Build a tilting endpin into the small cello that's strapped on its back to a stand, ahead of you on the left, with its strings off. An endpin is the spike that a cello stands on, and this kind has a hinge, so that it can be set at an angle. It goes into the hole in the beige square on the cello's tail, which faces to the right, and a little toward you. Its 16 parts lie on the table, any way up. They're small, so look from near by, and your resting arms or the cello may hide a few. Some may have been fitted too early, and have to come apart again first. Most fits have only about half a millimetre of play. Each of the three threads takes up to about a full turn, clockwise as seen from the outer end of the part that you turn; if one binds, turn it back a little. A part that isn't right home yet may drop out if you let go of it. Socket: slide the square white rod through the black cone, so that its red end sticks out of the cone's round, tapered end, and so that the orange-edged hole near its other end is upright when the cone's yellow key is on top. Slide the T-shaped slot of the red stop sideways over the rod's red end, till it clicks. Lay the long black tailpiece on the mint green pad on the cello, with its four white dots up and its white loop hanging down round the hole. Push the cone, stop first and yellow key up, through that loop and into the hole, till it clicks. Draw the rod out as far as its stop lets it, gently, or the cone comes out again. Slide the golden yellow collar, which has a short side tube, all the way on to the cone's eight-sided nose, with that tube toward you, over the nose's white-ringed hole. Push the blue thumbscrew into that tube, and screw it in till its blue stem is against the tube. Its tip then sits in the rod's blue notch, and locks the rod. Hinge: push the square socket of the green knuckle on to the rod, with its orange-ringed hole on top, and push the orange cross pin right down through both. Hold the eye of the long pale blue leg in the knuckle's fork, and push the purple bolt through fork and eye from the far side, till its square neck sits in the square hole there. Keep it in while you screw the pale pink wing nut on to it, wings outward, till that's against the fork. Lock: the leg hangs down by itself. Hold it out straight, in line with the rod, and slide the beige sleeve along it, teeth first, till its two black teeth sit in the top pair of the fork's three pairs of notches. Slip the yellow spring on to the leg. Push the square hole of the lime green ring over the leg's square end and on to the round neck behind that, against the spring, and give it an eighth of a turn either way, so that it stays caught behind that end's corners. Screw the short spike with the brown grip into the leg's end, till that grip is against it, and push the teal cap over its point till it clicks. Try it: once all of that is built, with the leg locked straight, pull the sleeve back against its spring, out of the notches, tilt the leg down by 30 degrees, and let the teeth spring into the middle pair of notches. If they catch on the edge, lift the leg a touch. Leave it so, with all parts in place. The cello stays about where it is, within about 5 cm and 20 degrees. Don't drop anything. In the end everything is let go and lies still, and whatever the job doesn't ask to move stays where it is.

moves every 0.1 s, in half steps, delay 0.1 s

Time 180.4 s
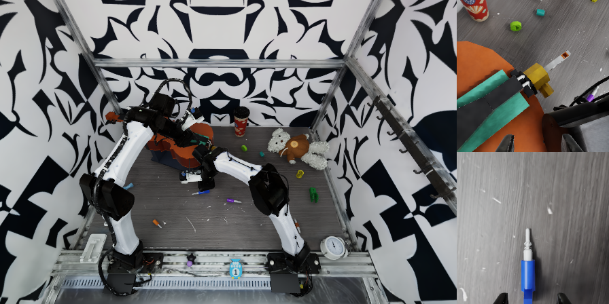C553 R471717356465594496485499599033 L471661381559575528552491415033

R497424533516502515500
R496424534516502515500
R492426530516500515500
R489428530518500516500
R489436525515500516500
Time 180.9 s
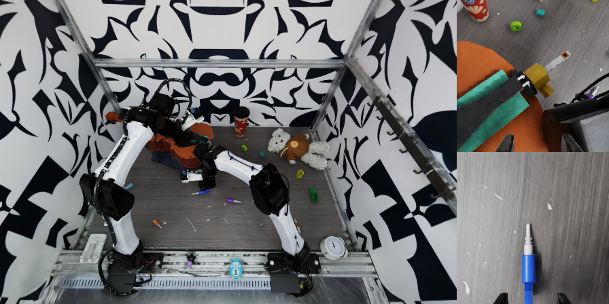C553 R472715357466594496485499599033 L471661381559575528552491415033

R488450516513500512500
R489470512509500508500
R490492508
R496506502
R496508502
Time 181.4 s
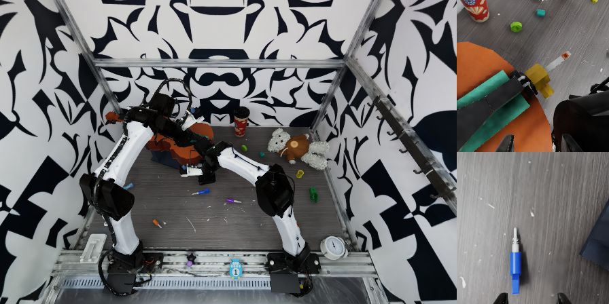C553 R471707360460592502486492599033 L471661381559575529552492415033

R496508502
R497508503
R499508501
R499508501
R499508501
R500508503
R500508503
R499508501
R500508500
R499508501 L499504499
R501508501
R501506501
R503506500
R503506497 L500502497
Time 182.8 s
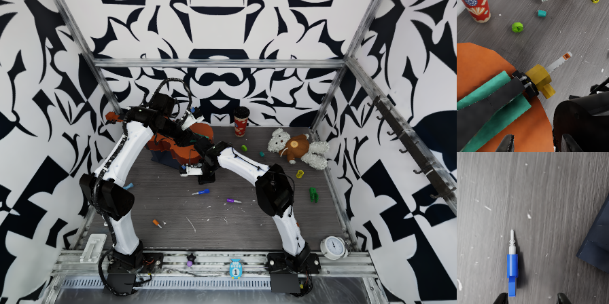C553 R471707360459591503486491599033 L471661382559575529552492415033

R503504497
R503502497
R504502498
R503502497
R509514484494498492500
R513524474489498488500
R518532468488498484500
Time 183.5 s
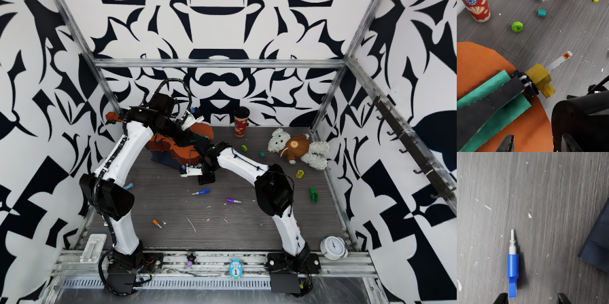C553 R471708360460592502486492599033 L471661381559575529552492415033

R514524472491498486500
R509522475492498490500
R506522478494498492500 L500500506
R506526481494498492500 L500500506
R505530480494498492500 L500500506
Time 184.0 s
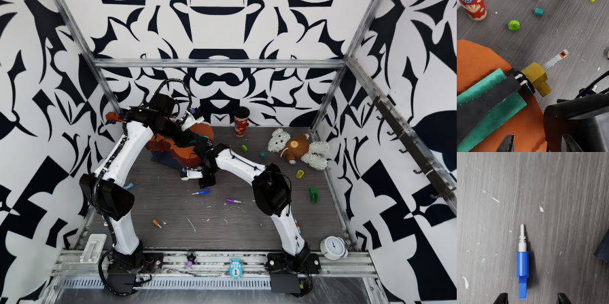C553 R472712358464593498485496599033 L471661380560575527551490415033

R505530480495498493500 L500500506
R505528480495498493500 L499500504
R505528483495498493500 L500500506
R502522486497500494500 L499500504
R504518487 L499500504
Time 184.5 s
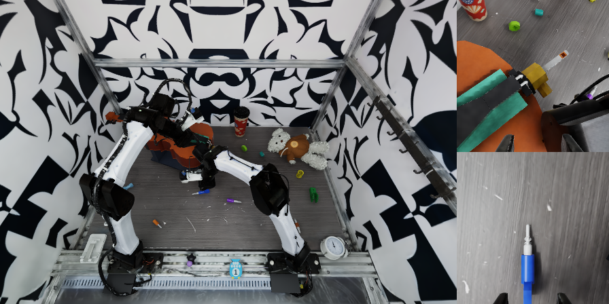C553 R472716357467594496484498599033 L471661381560575528551490415033

R505512486
R505510486
R505510486
R504508487
R505506488
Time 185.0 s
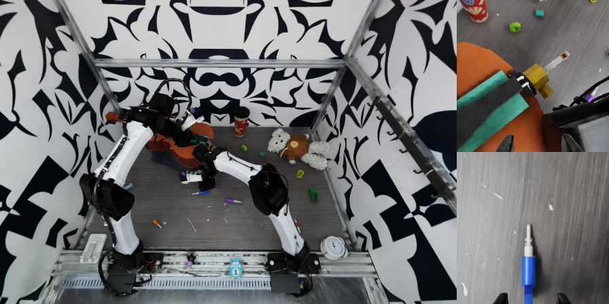C553 R472717356467594496484499599033 L471661381560575528552491415033

R504504490
R507504490
R507502490
R507502490
R507502490
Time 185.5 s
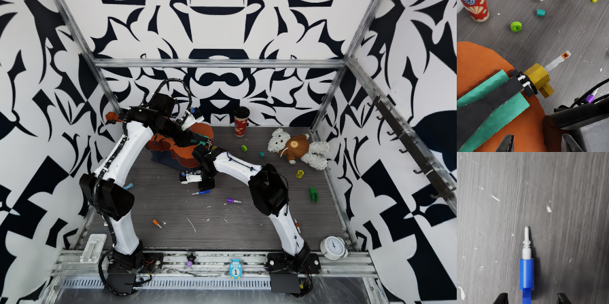C553 R472717357466594497485497599033 L471661381559575528552491415033

R507502490
R504518490
R502534489
R501536490
R501546487494500495500
R502552486491500492500
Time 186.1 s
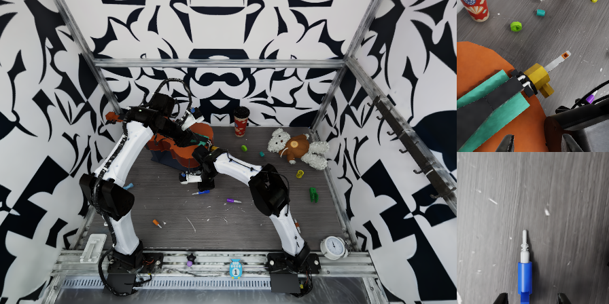C553 R471718357465594499485495599033 L471661381559575528552491415033

R503558484491498492500
R502562483491498492500
R502568483490498491500
R502572480488498489500
R503576479487498488500
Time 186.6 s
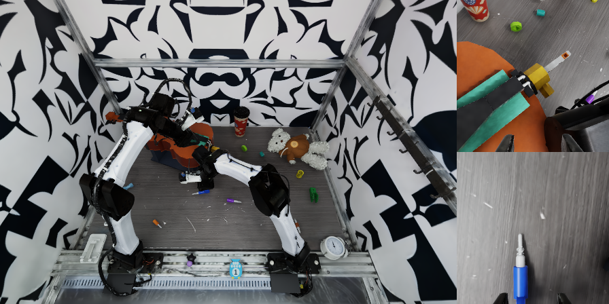C553 R470718358463593501485493599033 L471661381559575528552491415033

R503580479487498488500
R504580477487498488500
R507580477485498487500
R511580475486498485500
R513580474485498484500
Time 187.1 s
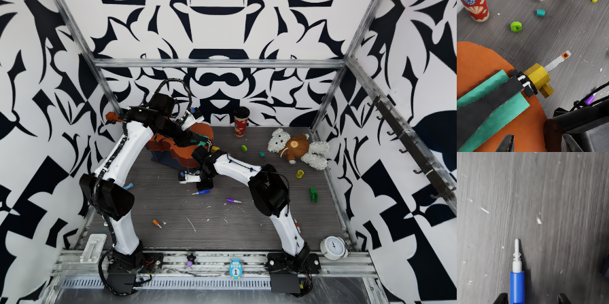C553 R469718358461592502486492599033 L471661381559575528552491415033

R513580474485498484500
R514580472485498484500
R514578472485498484468
R516578474484498482468
R524572468482498481487
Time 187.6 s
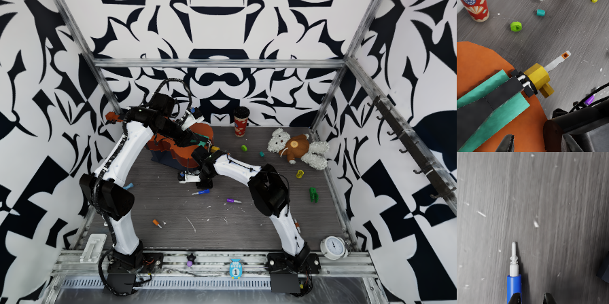C553 R468718359460592503486490599007 L471661381559575528552491415033

R524570468482498481500
R527570467482498481500
R525570469482498481500
R525570469482498481500
R527570467482498481500
R527570467482498481500
R524562470484498482500
R523552472485498484500
R521550473486498485500
R521550473486498485500
R521552473486498485500
R521550473486498485533
R521550473486498485533
R521552473486498485522
R521552473486498485500
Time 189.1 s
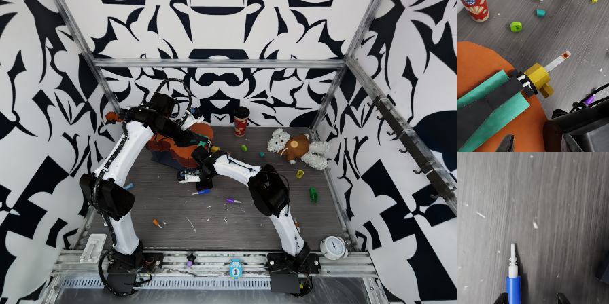C553 R468718359460592503486490598032 L471661381559575528552491415033

R521552473486498485500
R521552473486498485500
R521550473486498485500
R521550473486498485500
R528530474486498485500
R536508478486500485500
R541486478486500485500
R546466479486500485500
R544480481486500485500
R543486482487500488500
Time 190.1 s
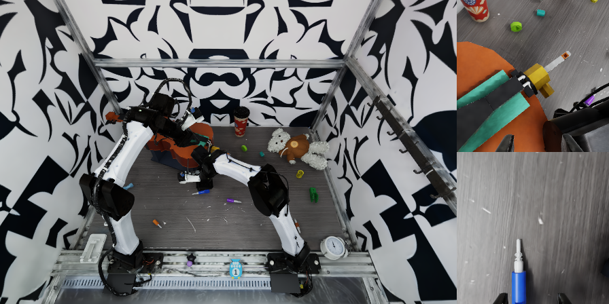C553 R469718357463593501485494599033 L471661381559575528552491415033

R537488485490500491500
R536488487491500492500
R536488487491500492500
R536486487491500492500
R533486490491500492500
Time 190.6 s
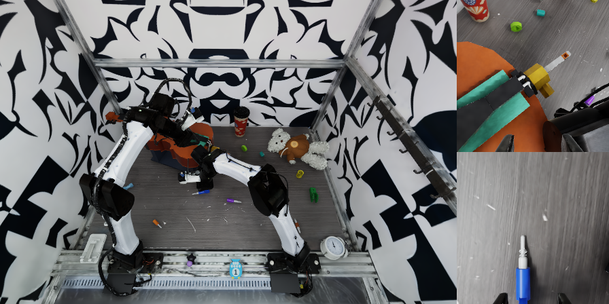C553 R470718357464593499485495599033 L471661381559575528552491415033

R529486491493500493500
R522488493494502495500
R520490496
R514490499
R511492502
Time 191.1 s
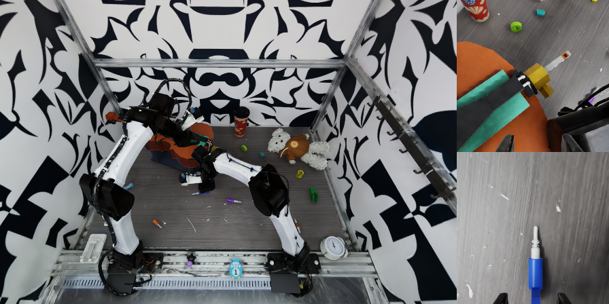C553 R472717354468595496483499599033 L471661381559575528552491415033

R507492504
R506492505
R505494507
R502494507
R500494508
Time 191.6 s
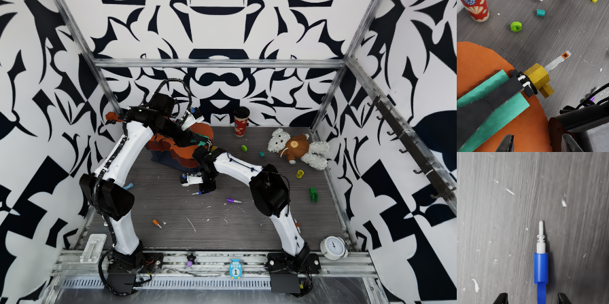C553 R474717353469595494483501599033 L471661381559575528552491415033

R499494510
R498494509
R496494510
R496494510
R499500510
R499504510
R499504510
R498504509
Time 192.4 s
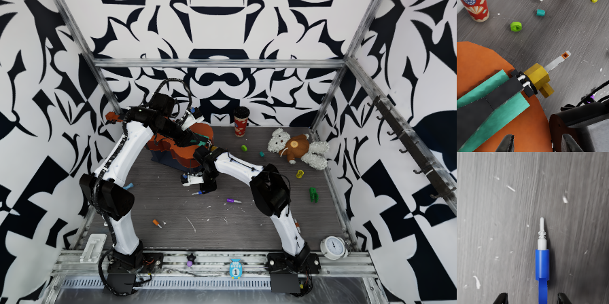C553 R474717353469595494484501599033 L471661381559575528552491415033

R496504507
R496504507
R495504509
R464478522515496513500
R436460526524492521500
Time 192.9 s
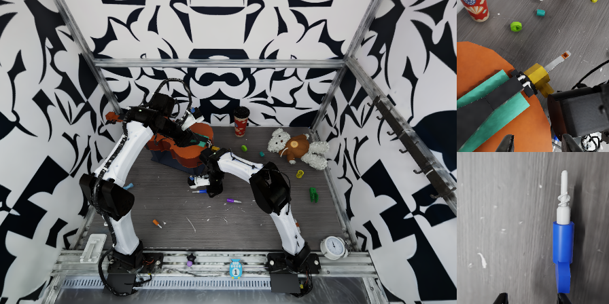C553 R483723352477596486489512599033 L471661381559575528552491415033

R432458525525492523500
R435460527524494521500
R445460534524496521500
R459466536519500517500
R475476531515500513500
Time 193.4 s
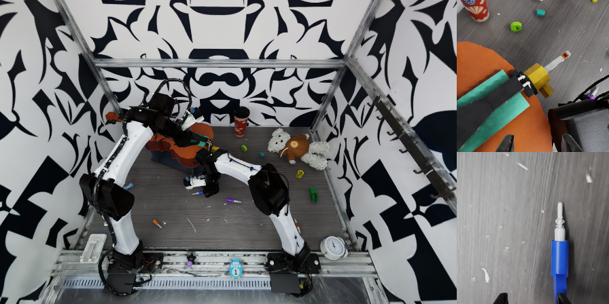C553 R478721351474596489485508599033 L471661381559575528552491415033

R481478524512500511500
R481478524512500511500
R473494521512500511500
R464506519513500512500
R461510519512500514500
R459520519512500514500
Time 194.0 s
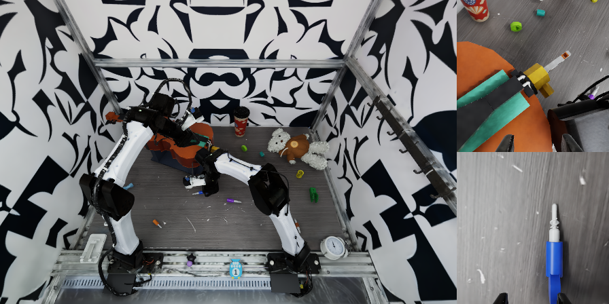C553 R478721352474596490485506599033 L471661381559575528552491415033

R454526518512500514500
R451532518512498514500
R453536517511498512500
R450540517511498512500
R450546517511498512500
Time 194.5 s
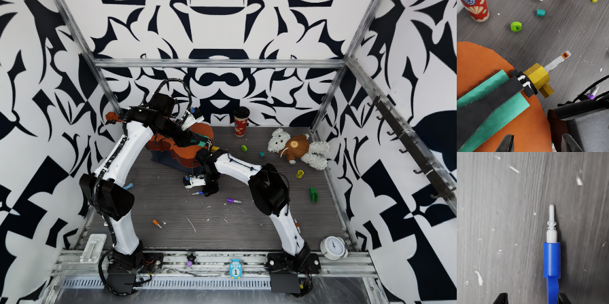C553 R478721352474596491486506599033 L471661381559575528552491415033

R448552515511498512500
R448554515511498512500
R500500500500500500500
R500500500
R503500497
